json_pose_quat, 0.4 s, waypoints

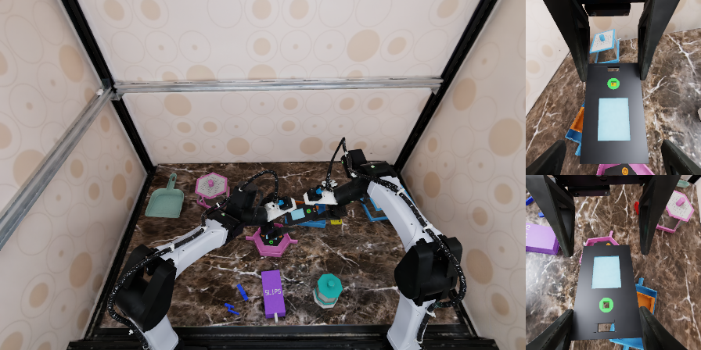R 374 -107 218, 5 69 -73, 95 20 24, 60. L 362 -26 197, 31 -85 -44, -94 -20 -27, 86. Camera -109 38 907, 67 2 -74, 2 -100 -1
{"right": {"position": [0.374, -0.107, 0.218], "rotation": [0.200, -0.553, -0.747, -0.311], "gripper": 0.060}, "left": {"position": [0.362, -0.026, 0.197], "rotation": [0.236, 0.613, -0.585, 0.475], "gripper": 0.086}}

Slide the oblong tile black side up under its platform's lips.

{"right": {"position": [0.377, -0.109, 0.216], "rotation": [0.200, -0.553, -0.746, -0.312], "gripper": 0.019}, "left": {"position": [0.347, 0.034, 0.215], "rotation": [0.227, 0.639, -0.564, 0.471]}}
